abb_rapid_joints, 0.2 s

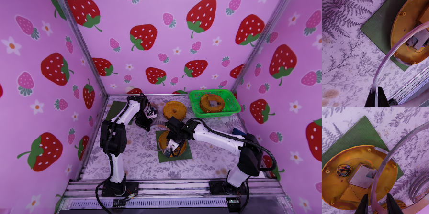R joints 55 98 79 -51 -3 -97, 227 12 122, 16 30 -94, 46 82 34, 25. L joints -16 113 98 -82 19 22, 318 158 120, -20 -28 -94, -56 -75 34, 4. Camera -118 77 874, 64 -1 -77, -1 -100 0
T_ROB_R: MoveAbsJ [54.5,98.3,78.6,-51.4,-3.3,-96.8], vmax, fine, tool0;
T_ROB_R: g_MoveTo 25.4;
T_ROB_L: MoveAbsJ [-15.9,112.9,97.5,-81.7,18.7,21.6], vmax, fine, tool0;
T_ROB_L: g_MoveTo 4.3;

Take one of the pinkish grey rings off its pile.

T_ROB_R: MoveAbsJ [54.5,98.2,78.2,-51.2,-3.4,-96.8], vmax, fine, tool0;
T_ROB_R: g_MoveTo 1.3;
T_ROB_L: g_MoveTo 0.6;
